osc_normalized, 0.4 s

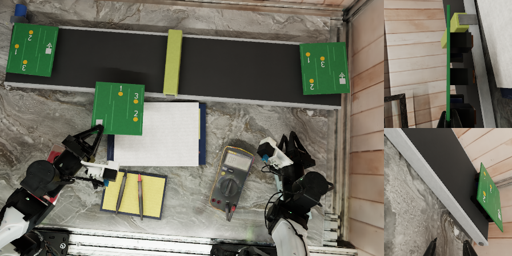R 344 -393 83, 91 1 -41, 34 -58 74, 26. L 324 111 146, 81 -51 -30, -26 15 -95, 3. Camera 252 -144 981, 11 2 -99, 7 -100 -1

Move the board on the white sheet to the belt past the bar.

[0.069, -0.115, -0.012, -0.058, -0.036, 0.040, 0.42, 0.213, 0.196, -0.014, -0.011, 0.000, 0.013, 1.00]
